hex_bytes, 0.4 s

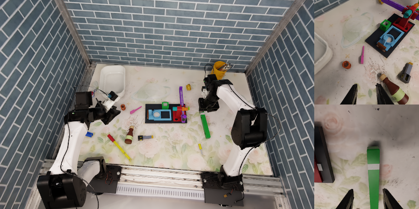R 291 828 452, -3 100 2, 100 3 4, 43. L -189 728 391, 53 67 51, 69 0 -72, 30. Camera 911, 2 86 51, 100 -2 0

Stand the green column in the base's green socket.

7F880A82D7FE7FF7F0854800800800800800800AB3
